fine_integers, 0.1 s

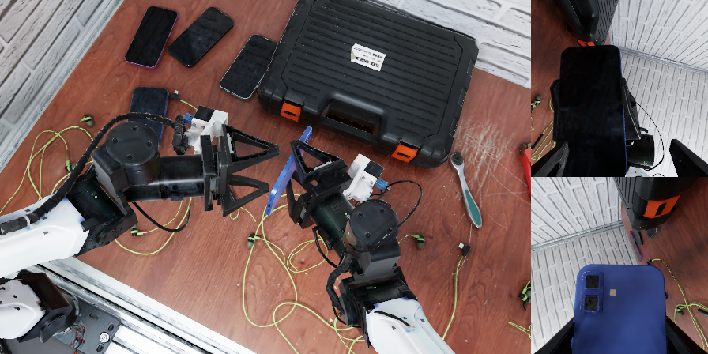R 370 44 153, 55 81 -19, -30 -2 -95, 72. L 322 76 201, 54 -83 -16, 28 0 96, 94. Camera 149 1 758, 28 12 -95, 42 -91 1
36950,4422,15270,-16185,7208,-2551,7208,32224,7566,20084,15987,6904,2493,9434

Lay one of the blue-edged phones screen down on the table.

37374,6163,14617,-18536,4743,-3447,3100,31334,13396,18032,18469,7063,3254,9460
